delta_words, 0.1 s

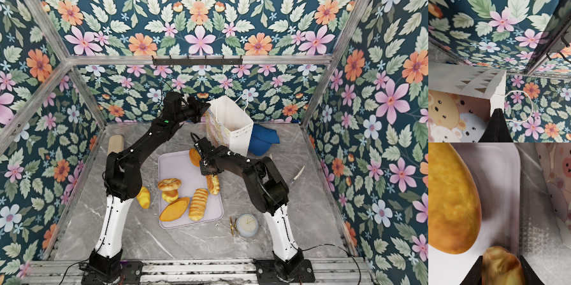R -17 859 539, -7 93 37, 98 0 20, 38. L -29 620 724, 76 16 62, 13 -99 9, 0. Camera 893, 0 77 63, 100 0 0

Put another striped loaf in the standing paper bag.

R up 15 near 2 tipaway 0 close 7 L left 1 down 9 away 3 tipnear 1 tipleft 1
